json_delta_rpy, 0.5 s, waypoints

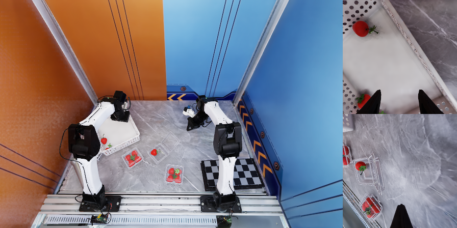R 388 -162 130, -8 49 -87, 48 -74 -46, 0. L 464 266 129, 30 11 -95, -8 -99 -14, 53. Camera -132 -66 892, 65 1 -76, 1 -100 -1

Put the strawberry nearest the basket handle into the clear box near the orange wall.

{"right": {"position": {"x": -0.1, "y": 0.0, "z": 0.1}, "rotation": {"roll": -0.1, "pitch": 0.0, "yaw": 0.0}}, "left": {"position": {"x": 81.7, "y": 79.6, "z": 0.4}, "rotation": {"roll": -9.4, "pitch": -9.0, "yaw": 38.4}, "grip": 0.57}}
